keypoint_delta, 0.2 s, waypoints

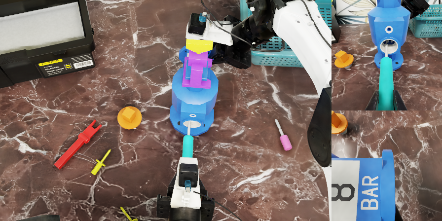R 89 760 461, -56 83 3, 9 2 100, 9. L 30 763 213, 7 31 95, 100 1 -7, 20. Camera 857, -1 91 41, 100 1 0

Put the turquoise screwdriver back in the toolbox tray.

R503500502501501508500501490 L500498500483499501522500498
